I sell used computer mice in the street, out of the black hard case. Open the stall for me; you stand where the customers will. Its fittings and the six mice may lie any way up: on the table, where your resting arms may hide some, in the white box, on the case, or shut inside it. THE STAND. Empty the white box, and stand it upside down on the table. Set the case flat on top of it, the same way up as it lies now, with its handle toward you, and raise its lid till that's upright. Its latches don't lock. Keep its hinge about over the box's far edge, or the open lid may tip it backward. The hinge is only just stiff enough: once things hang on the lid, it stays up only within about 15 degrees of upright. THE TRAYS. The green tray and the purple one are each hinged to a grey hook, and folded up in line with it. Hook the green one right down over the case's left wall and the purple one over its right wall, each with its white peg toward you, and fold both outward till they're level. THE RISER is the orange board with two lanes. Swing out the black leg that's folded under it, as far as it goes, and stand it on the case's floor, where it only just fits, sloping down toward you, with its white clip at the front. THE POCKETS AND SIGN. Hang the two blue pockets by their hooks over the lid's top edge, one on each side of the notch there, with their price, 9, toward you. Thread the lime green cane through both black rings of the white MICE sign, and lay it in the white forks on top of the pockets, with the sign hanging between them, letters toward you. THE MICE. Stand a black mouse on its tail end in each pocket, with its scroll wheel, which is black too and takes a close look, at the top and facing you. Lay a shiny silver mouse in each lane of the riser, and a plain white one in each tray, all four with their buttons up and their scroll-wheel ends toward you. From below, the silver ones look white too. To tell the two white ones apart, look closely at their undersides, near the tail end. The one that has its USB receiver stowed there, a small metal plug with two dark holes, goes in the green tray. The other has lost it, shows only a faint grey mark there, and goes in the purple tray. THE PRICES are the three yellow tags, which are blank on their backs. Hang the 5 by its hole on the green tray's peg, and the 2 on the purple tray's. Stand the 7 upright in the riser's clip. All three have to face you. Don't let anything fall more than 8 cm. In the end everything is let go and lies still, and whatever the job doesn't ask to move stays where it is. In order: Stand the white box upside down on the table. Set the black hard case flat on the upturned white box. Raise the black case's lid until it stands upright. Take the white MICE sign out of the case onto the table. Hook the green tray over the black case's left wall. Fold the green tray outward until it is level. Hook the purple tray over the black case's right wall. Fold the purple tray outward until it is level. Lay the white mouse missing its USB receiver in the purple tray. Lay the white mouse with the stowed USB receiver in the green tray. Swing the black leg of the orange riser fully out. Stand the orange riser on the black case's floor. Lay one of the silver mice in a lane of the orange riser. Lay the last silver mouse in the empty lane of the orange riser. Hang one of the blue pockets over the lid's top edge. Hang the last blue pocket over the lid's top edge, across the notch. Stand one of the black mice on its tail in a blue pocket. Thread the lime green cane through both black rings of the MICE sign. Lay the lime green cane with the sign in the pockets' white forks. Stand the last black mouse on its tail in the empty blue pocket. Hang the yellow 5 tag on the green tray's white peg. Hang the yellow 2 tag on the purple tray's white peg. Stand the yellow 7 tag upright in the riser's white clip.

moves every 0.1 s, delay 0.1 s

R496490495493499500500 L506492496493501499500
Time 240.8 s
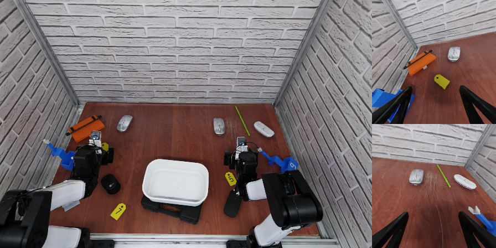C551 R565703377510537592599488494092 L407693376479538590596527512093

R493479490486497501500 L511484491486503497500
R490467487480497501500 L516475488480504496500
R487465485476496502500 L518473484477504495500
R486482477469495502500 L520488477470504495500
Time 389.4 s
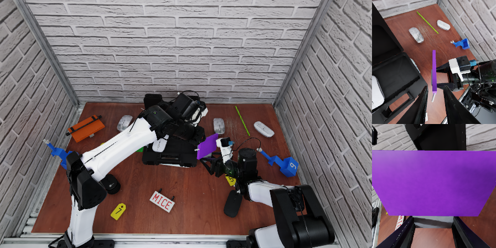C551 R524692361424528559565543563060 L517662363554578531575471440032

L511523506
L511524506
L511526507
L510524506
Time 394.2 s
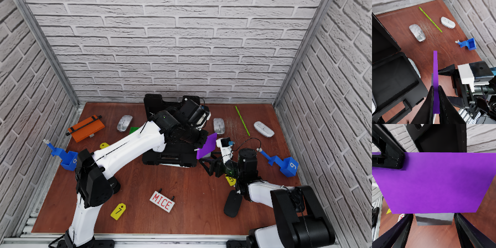C551 R524692361424528559564543563075 L521670365551580532577473443009

R524492481499499499500 L501499500503498500491
R531492474499499498500 L499500502506494501491
R530496470498498497500 L496502504507491502491
R528502469496497494500 L497500506509488502491
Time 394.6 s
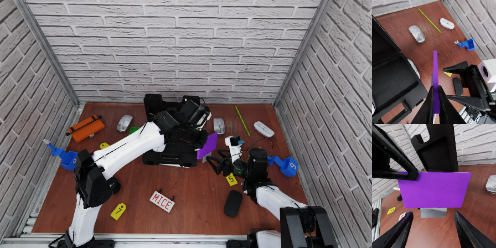C551 R533683359426524563567538564075 L521670365551579534578474443009

R527505470494497492500 L497497508510486501491
R529501472495498490500 L496496510511485500491
R518500479496497493500 L496496510509488500491
R518497479497496493500 L496496511510487500491
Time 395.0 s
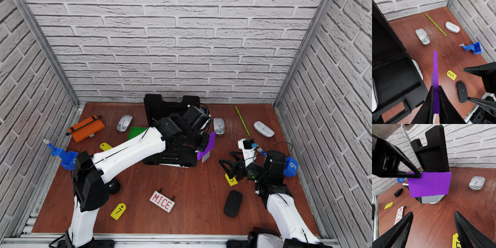C551 R544678354431528567572530562075 L521671366546577544583480448009

R521498477496497493500 L496495512510486500491
R528491476498498491500 L495497510511485501491
R518492479499497494500 L495497508509488500491
R514494477499495494517 L494496509509487500491
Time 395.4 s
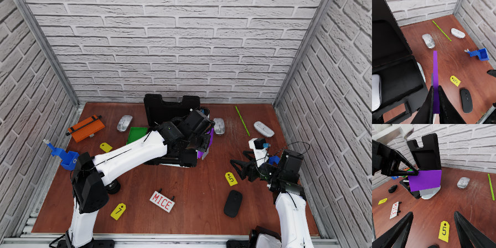C551 R555673351437533570577521560075 L521671368541574554588485454009

R516495476498496495517 L493495510510486500491
R524487476500497494509 L493495510511484500491
R515491480500496497500 L494496508509487500491
R509494479499495498500 L494497508509488500491
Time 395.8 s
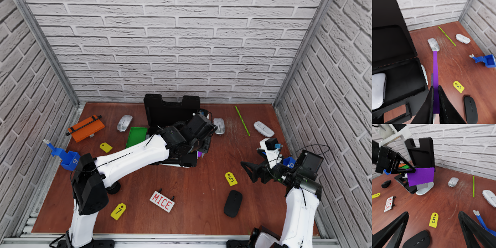C551 R565667347443538573581509558091 L520671369535570562591490461009

R505496479499495500500 L493496509508488500491
R507492482499496500500 L493498508508488501491
R506491485500497501500 L494499506507489501491
R501493486500496502500 L495501505507490501491
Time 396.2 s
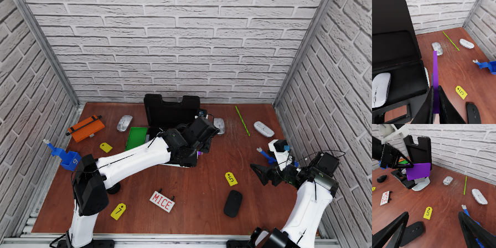C551 R571664344446541573581501559091 L519670370530566569594492467009

R500495487500497504500 L495503505506491501491
R499495489500497505500 L495504506505492501491
R497495491499498505500 L495504505504493501491
R494496493499498506500 L494505507507488502491
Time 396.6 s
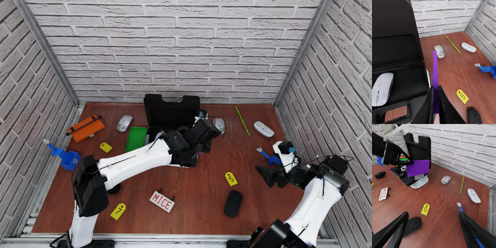C551 R574663342447542573580497560091 L519669371527563573595493471009

R493497495499498507500 L493507508510484503491
R493499495498499508500 L493508509513480504491
R494499496498499508500 L493512511515478504491
R494499497498499508500 L493515511511482504491
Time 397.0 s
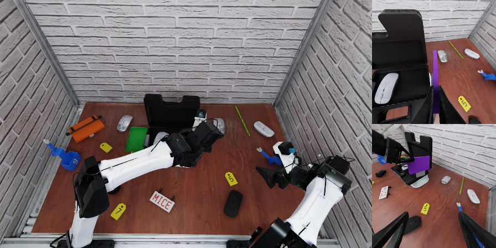C551 R574662341446543573579495561091 L518667372519557580598496480009

R494499497498500508500 L493512510508487503491
R495499497498500507500 L493508508505491502491
R496498497499500506500 L495507507504493502491
R497499498499500504500 L496509505503494502491
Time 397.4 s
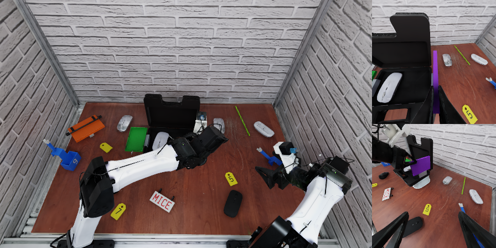C551 R573662340444541572579499561091 L518668373511552585599498488009

R498500499 L496510505502494502491
L497511504501495502491
L499510502500497502491
L500505501
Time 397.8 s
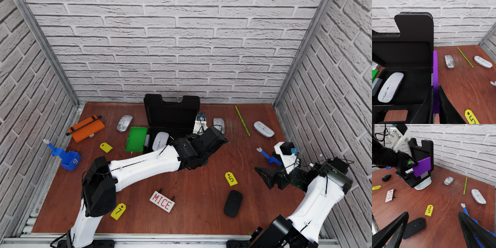C551 R573662340443540572579502561091 L517670375506550586600499493010

hold
L500497499
L500497499
L500497499
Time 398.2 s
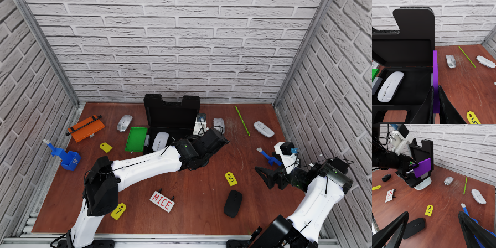C551 R573662340443540572579502561091 L516671375505550586600500494010

L500498499
L500498499
hold
hold
hold
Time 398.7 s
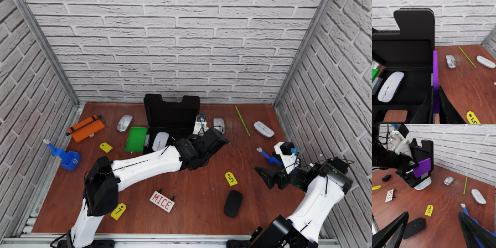C551 R573662340443540572579502561091 L516671375505550586600500494010

hold
L501498499
L503504499
L505509499
L501511499
L496512501
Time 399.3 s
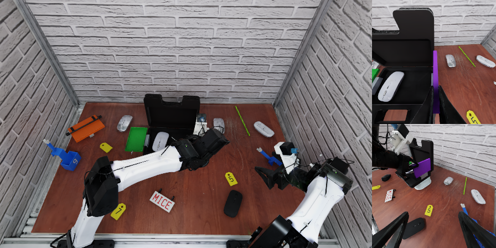C551 R573662340443540572579502561091 L517671374505550586600500494010

L495513501
L495509501
L498501502
L498499502
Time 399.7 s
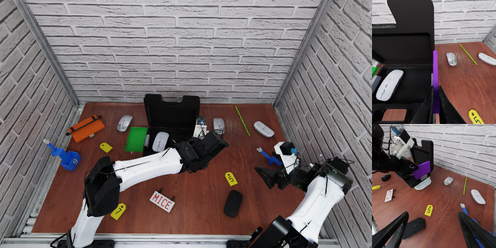C551 R573662340443540572579501561091 L516674374505551586600501494010

L498503502
L498506501
L499506500
L501506500
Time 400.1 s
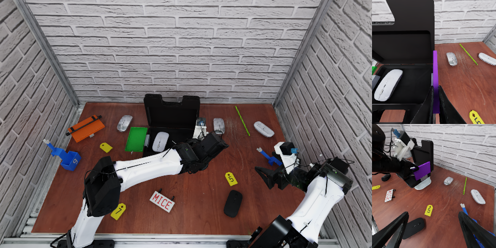C551 R573662340443540572579501561091 L516676374505550586600501494010

L501506500
L502507500
L502507500
L502504501
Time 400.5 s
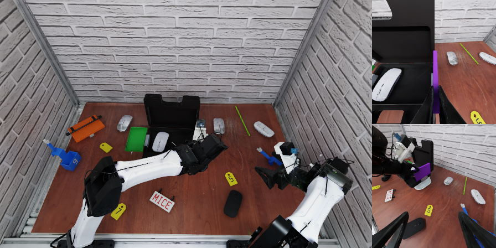C551 R573662340443540572579502561091 L516678374505550586600501494010

L501503501
L501503501
L501503501
L501503501
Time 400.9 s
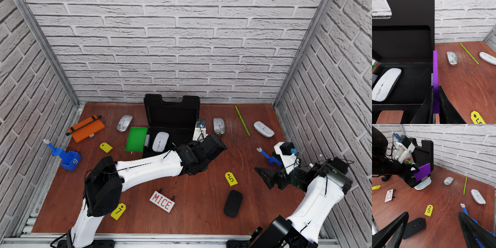C551 R573662340443540572579502561091 L516678374505550586600501494010

L501502500
L502502500
hold
hold
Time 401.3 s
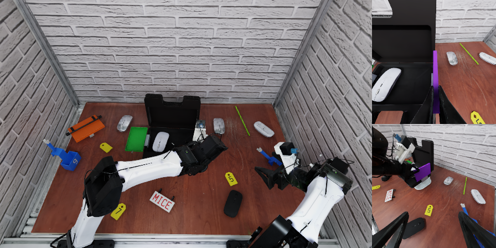C551 R573662340443540572579502561091 L516678374505550587600500494010

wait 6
L501501500499500500527
L501501500499500500527
L500501500500500501521
L497500500
L497500501
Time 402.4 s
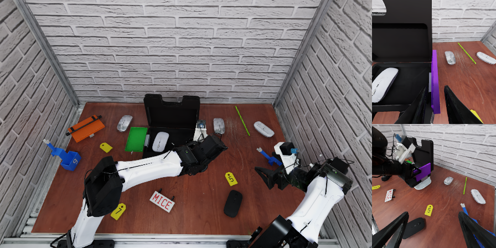C551 R573662340443540572579502561091 L518678374508551586600498492035

L496500501
L505501500
L513502499
L520504499
L522509497499499503500
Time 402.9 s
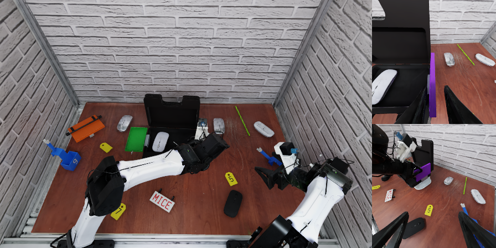C551 R573662340443540572579502561091 L520677375508549587600498493035

L522514495498499503500
L522516495498499503500
L520519495
L519521496
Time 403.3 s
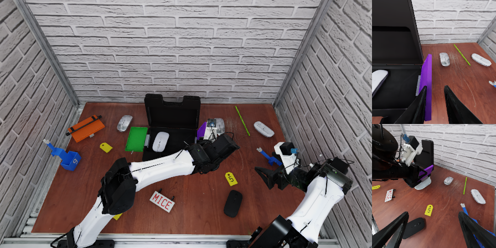C551 R573662340443540572579502561091 L528679375507550587600498493035

L516525496
L514525496
L508522496
L506521497
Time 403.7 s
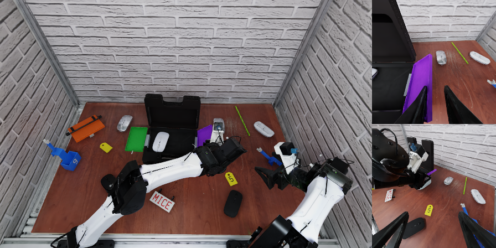C551 R573662340443540572579502561091 L534683375507550586600498492035

L503519497
L504518498
L503517498
L504516498
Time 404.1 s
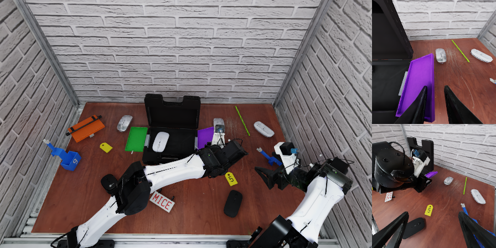C551 R573662340443540572579502561091 L535687375507551586600499493035

L504516498
L504516498
L504515498
L503512498
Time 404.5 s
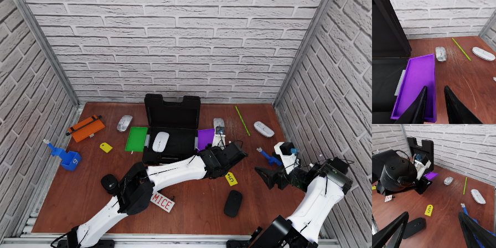C551 R573662340443540572579502561091 L536690375506551586600500493035

L502510498
L502509497
L502509497
L502509497
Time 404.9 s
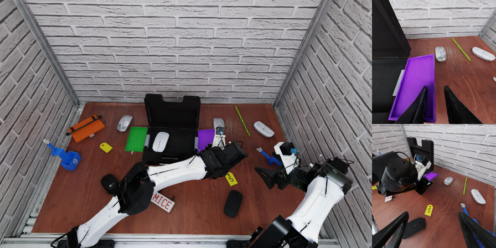C551 R573662340443540572579502561091 L536690375506551586600500493035

L501509497
L501505498
hold
hold
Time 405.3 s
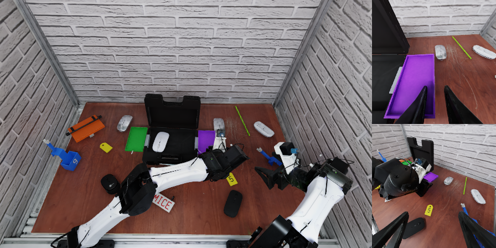C551 R573662340443540572579502561091 L537693374506551586600500493035

hold
L499501501
L499502501
R506507512499500499480 L499503501
R511514524497500498480 L499503501
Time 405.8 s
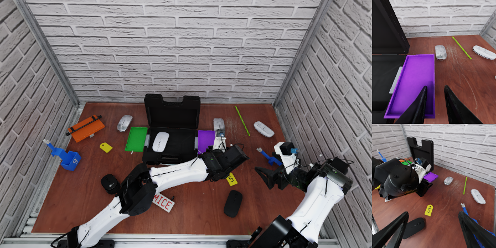C551 R573662340444540572579502561087 L537693374505551586600500494035

R516520534496500497489 L499503500
R521523540495501496500 L498496496
R524524542496502495500 L498488492
R524522542497502494500 L498482489
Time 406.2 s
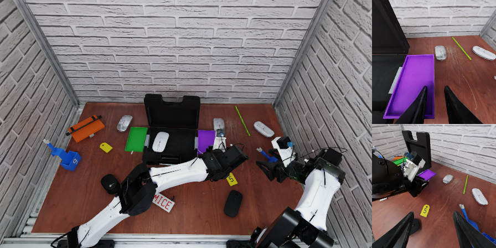C551 R575668348442544569578504563072 L537692374505550586600500494035

R525520543497502494500 L497474479499500498500
R526517544498502493500 L497466472499500495500
R526514545499502492500 L496460468499500492500
R525514545500501492500 L495461473499500488500
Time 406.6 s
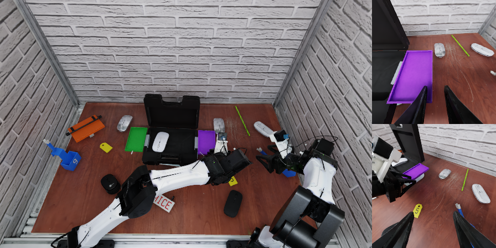C551 R580677359443550565578507562072 L538692368506552585600500493035

R524514546499501492500 L494466481499499484500
R524515545499501493500 L495475489499498482500
R524516545499501493500 L499480492498499480500
R523517544499501493500 L503481492498499478500
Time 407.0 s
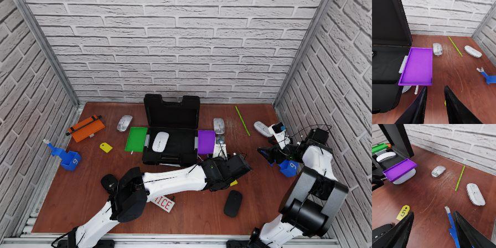C551 R586683371446555563578505562072 L537687362510552585599490494035

R523517544498501493500 L504478492498500477500
R522518544498501493500 L506475491498500475538
R522518544498501494500 L507473489498501475538
R521519543498501494500 L509473488498501475521
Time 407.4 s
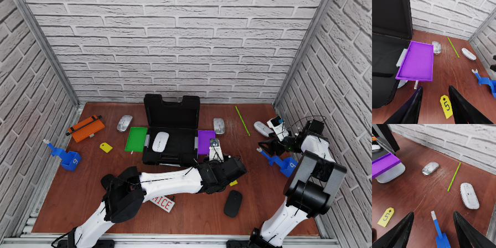C551 R592689383448560561578504562072 L536689360516551584597475497062

R521520543497501494500 L509474488498502475500
R521521543497501494500 L508475488498502475500
R520521541496500495500 L507476489498502476500
R519523539495500495500 L508474489498501475500
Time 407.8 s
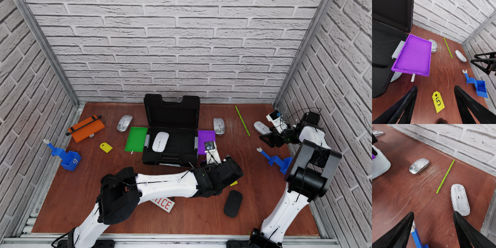C551 R598695396452564559578501562072 L538688357524549584591458499072

R518525538494500496500 L509473488498501475500
R516526536494500496500 L508473488498502475500
R515527536494500496500 L507473488498502475500
R515528535493500496500 L507473489498502475500
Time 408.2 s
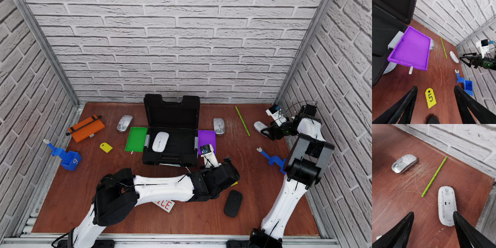C551 R604701409455568557578500562072 L539688354531546583582443501072

R515528534493500496500 L507473489499502475500
R509522521494500498500 L508473487498502473500
R503517507495500499500 L508473485498502471500
R498512498495500500500 L509471484498502468500
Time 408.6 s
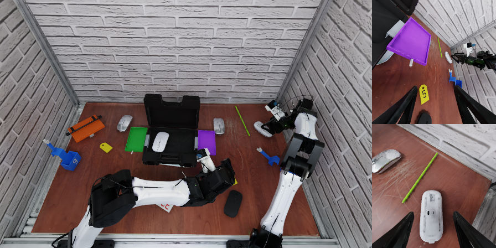C551 R608707419457572555578499562072 L540689352538541583571429503072

R499508500 L509470483498502467500
R500507502 L509469484498502466500
R500506503 L509467484498501465500
R500506504 L509466485498501465500
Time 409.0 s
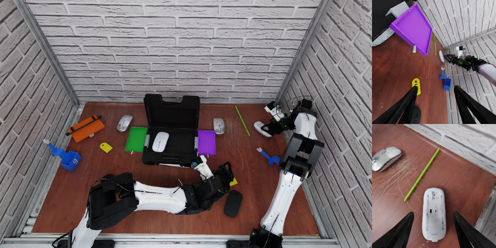C551 R608708418457574553578501562072 L541689347546533582552415505072

R499506502 L508467485497501465500
R500505501 L507469485497501466500
L506474485497501467500
L504478489499501475500
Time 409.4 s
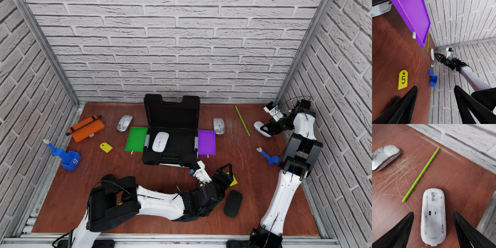C551 R608709418457574552578502562072 L543685343553521582526404508072

L503483491499501477500
L502489492499501480500
L502494491498501481500
L502495489498501482500
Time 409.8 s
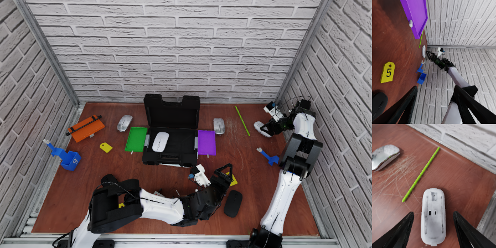C551 R608709418457574552578501562072 L544681340556510582504401510072

L502494488498501481500
L501493489498501481500
L500493492499502485500
L499494496500502490500
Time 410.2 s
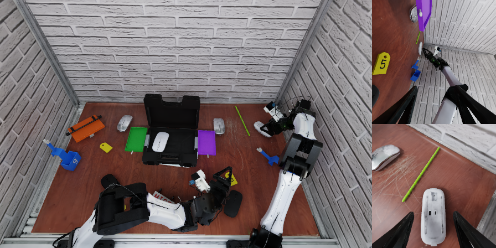C551 R608709418457574552578501562072 L545682337556503582488401512072

L499493498500502494500
L500495498500502497500
L500497498
L500497498
